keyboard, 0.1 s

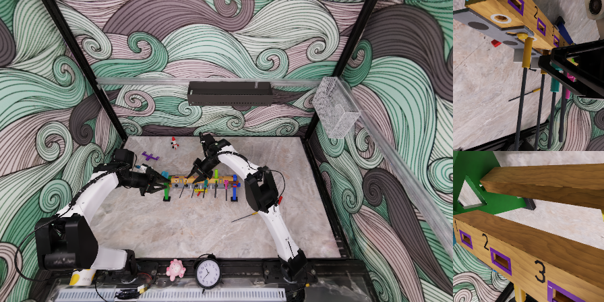R -154 766 486, -71 65 -28, 70 60 -38, 32. L -247 706 426, 74 63 23, 46 -73 51, 29. Camera 896, 1 76 65, 100 -1 0

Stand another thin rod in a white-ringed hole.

R> d1 s1 z2
